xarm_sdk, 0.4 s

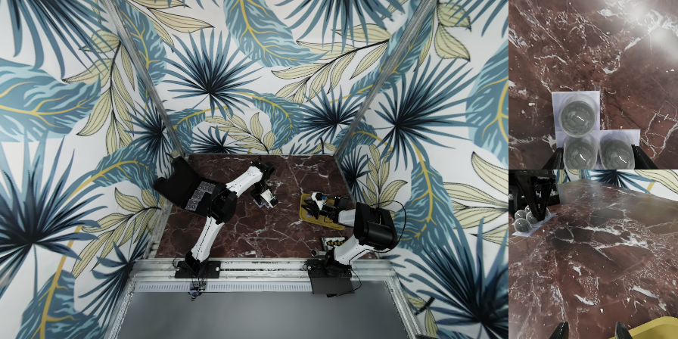R 307 -241 72, 51 81 -30, 83 -55 -6, 34. L 322 -3 80, -21 -15 -97, -63 78 2, 50. Camera -103 63 900, 62 -2 -78, -1 -100 2
right.set_servo_cartesian([306.6, -241.0, 71.9, -168.7, -72.2, 45.9])
right.set_gripper_position(315)
left.set_servo_cartesian([321.8, -2.5, 80.3, 178.8, -14.8, -140.7])
left.set_gripper_position(455)

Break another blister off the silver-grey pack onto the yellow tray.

right.set_servo_cartesian([302.7, -170.6, 82.6, -166.1, -76.9, 57.0])
left.set_gripper_position(427)
